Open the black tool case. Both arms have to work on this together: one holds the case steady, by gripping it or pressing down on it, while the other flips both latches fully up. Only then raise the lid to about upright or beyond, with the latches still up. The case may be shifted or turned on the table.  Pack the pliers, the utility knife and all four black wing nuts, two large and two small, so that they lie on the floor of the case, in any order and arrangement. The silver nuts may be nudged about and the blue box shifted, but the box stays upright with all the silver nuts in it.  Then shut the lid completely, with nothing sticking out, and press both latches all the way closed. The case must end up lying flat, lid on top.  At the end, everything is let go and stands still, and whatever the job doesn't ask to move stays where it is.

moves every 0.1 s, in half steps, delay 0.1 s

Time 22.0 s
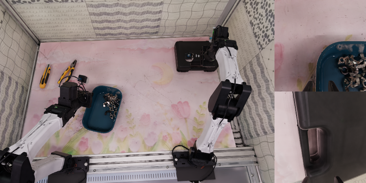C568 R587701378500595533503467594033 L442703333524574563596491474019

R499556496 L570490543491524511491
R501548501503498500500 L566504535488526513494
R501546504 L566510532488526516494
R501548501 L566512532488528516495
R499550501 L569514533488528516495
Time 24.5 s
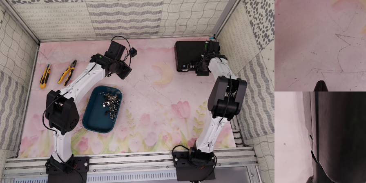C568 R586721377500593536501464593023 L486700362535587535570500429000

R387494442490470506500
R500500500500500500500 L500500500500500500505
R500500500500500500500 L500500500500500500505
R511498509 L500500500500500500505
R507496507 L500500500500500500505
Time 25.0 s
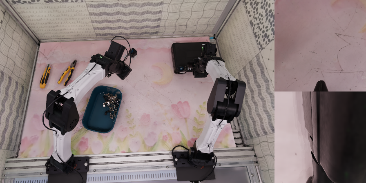C568 R582721375500594535497465593023 L486701361535587535570500428000

R507496507 L500500500500500500505
R497494503500500503500 L500500500500500500505
R485492498497498505500 L500500500500500500505
R475490493494496508500 L500500500500500500505
R465486488491494511500 L500500500500500500505
R457484485491492511500 L500500500500500500505
R447484480489490512500 L500500500500500500505
R424482468491484511500 L500500500500500500505
R405482459491478511500 L500500500500500500505
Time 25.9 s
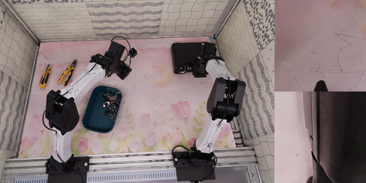C568 R581721375499594534498466594023 L486701361535587535570500428000

R390482448494472511500 L500500500500500500505
R383482440495468510500 L500500500500500500505
R383480440495466510500 L500500500500500500505
R390480445497468508500 L500500500500500500505
R395478448499468508500 L500500500500500500505
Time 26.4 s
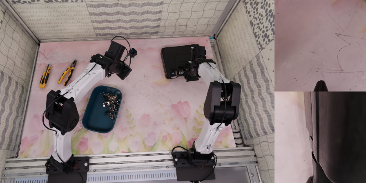C568 R567722368494595531488468594023 L486701361535587535570500428000

R397478450499470508500 L500500500500500500505
R398476451499468508500 L500500500500500500505
R500500500500500500500 L500500500500500500505
R500500500500500500500 L500500500500500500505
R507498505 L500500500500500500505
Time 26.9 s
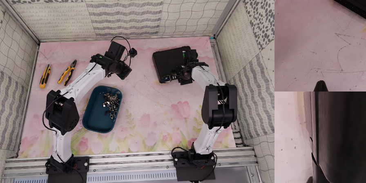C568 R559722364492595530480469593023 L486701361535587535570500428000

R501498504 L500500500500500500505
R492488509504498502500 L500500500500500500505
R483478517510496505500 L500500500500500500505
R475468523515494505500 L500500500500500500505
R469458528519494507500 L500500500500500500505
R452452524521488508500 L500500500500500500505
R437448519524484509500 L500500500500500500505
R414446509524478509500 L500500500500500500505
R400444498522474510500 L500500500500500500505
R393444491521470511500 L500500500500500500505
R395444486518470511500 L500500500500500500505
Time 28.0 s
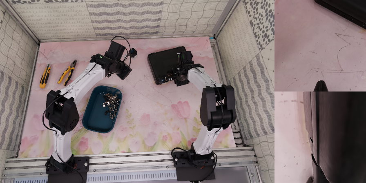C568 R551722362490594532475467591023 L486701361535587535570500428000

R400444484518472511500 L500500500500500500505
R403442484518472511500 L500500500500500500505
R403442484518472511500 L500500500500500500505
R403442484516472512500 L500500500500500500505
R402442485518472514500 L500500500500500500505
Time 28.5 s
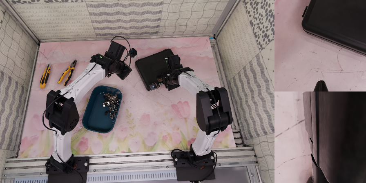C568 R536722356485594530461467586023 L486701361535587535570500428000

R402440483518474514500 L500500500500500500505
R402440483518474514500 L500500500500500500505
R399440482518474514500 L500500500500500500505
R407442486518476514500 L500500500500500500505
R417444488516478512500 L500500500500500500505
